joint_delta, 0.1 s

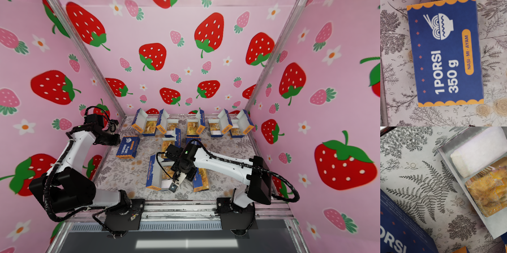R joints 64 93 78 -66 -4 -87, 133 -13 150, 0 17 -99, 48 86 15, 74. L joints 18 84 75 -59 2 22, 317 401 190, 36 7 -93, -6 -99 -10, 31. Camera -73 -51 800, 64 -1 -77, -1 -100 0

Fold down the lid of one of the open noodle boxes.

R417404376570541482499 L401459523349478316499
